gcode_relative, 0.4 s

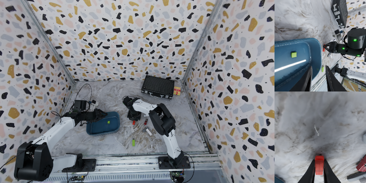R 304 -52 15, 0 0 -100, -23 -97 0, 15. L 284 160 139, 34 -72 -61, 5 -64 77, 32. Camera -102 -52 880, 63 -3 -78, -3 -100 1

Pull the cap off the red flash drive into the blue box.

T1 G91 G1 X-2.5 Y-0.7 Z10.1 A0.0 B0.9 C-0.1 S0.0
T2 G91 G1 X-2.6 Y-41.1 Z14.8 A-3.1 B1.2 C4.9 S37.6
